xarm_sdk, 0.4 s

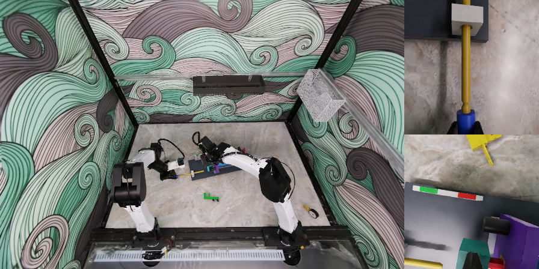R 373 42 89, 40 16 -90, 37 -93 0, 0. L 294 234 44, -4 -49 -87, -96 -22 17, 16. Camera -114 61 905, 64 1 -77, -1 -100 -2
right.set_servo_cartesian([372.6, 42.2, 88.7, -179.8, -25.9, 21.5])
right.set_gripper_position(0)
left.set_servo_cartesian([294.3, 233.8, 44.4, 168.6, -27.6, -71.6])
left.set_gripper_position(141)

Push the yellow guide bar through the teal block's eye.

left.set_servo_cartesian([297.4, 219.2, 44.2, 168.9, -28.1, -72.2])
left.set_gripper_position(0)
